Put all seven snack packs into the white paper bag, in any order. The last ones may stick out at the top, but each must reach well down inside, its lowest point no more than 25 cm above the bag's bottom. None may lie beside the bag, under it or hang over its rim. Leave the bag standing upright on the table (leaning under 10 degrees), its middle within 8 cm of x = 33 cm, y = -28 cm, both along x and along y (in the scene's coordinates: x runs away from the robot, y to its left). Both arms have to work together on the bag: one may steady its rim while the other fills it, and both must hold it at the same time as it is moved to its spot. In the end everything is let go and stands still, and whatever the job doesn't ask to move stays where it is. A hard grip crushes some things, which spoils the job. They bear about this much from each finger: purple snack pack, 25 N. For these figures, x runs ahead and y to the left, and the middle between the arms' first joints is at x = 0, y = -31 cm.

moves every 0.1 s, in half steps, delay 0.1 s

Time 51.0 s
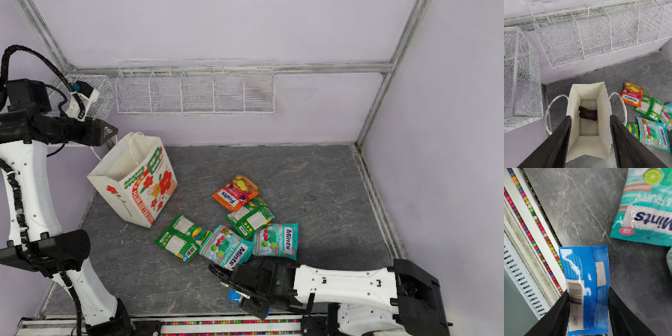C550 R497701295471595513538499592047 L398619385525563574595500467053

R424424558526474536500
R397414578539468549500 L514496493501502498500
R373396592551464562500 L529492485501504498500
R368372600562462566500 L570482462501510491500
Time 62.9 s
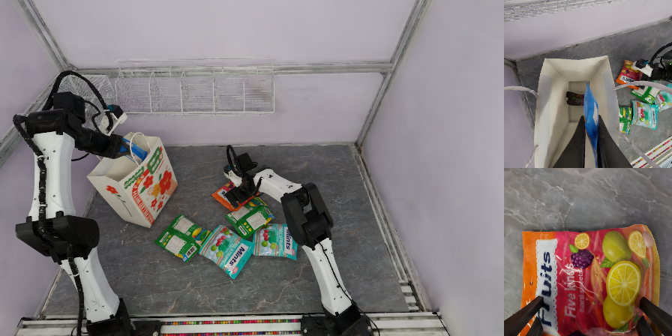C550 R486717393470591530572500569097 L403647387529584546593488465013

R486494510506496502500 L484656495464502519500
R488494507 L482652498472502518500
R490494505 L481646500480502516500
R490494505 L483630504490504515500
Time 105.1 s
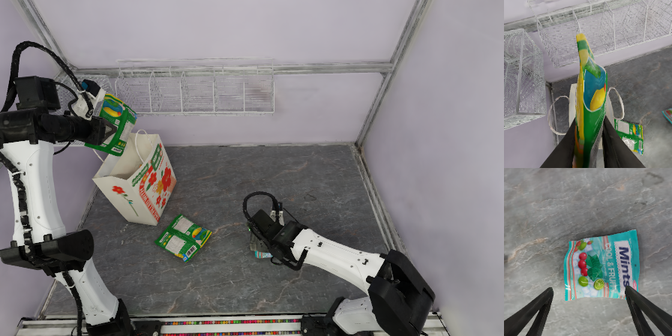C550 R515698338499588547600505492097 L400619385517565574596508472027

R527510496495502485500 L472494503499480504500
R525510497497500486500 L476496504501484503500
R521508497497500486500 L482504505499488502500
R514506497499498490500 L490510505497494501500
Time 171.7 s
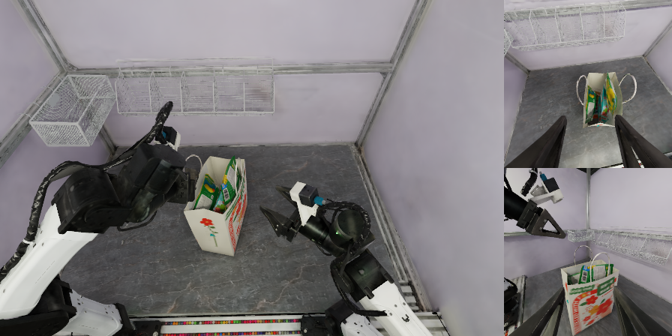C550 R509627332421494560561497580065 L459615342511558581599502485066

R499546509487500491500 L493492500
R498532506490502493500 L496494499
R498516503495500497500 L497494501
R499506502 L499496502
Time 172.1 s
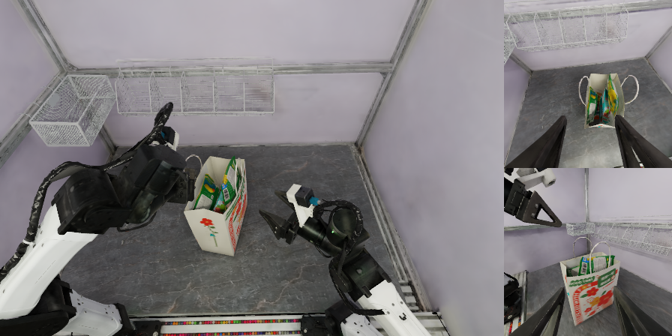C550 R509633333420500561561500580065 L458615342509557582599503487066

hold
hold
R500496500
R500496500
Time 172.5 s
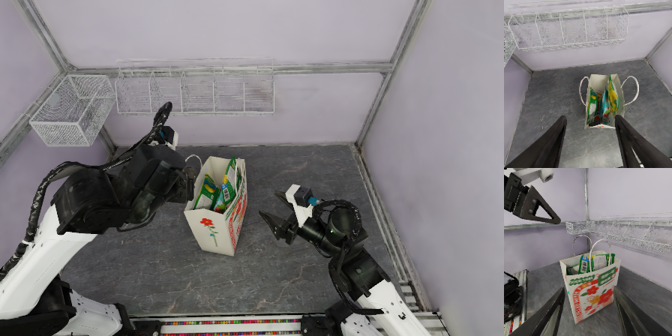C550 R508634334420502561561501580065 L458614342508557582599503488066

R500496500
R500496500
R500496500
R500496500
R500496500
R500496500
R500496500
R500496500
R500496500
R500496500
R500496500
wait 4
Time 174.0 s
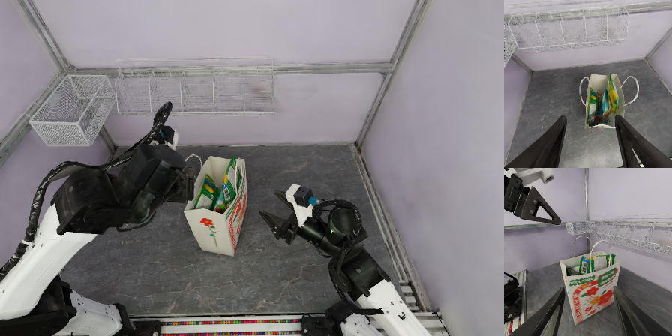C550 R508634334420501560561500580065 L458614342508557582599503488066

done
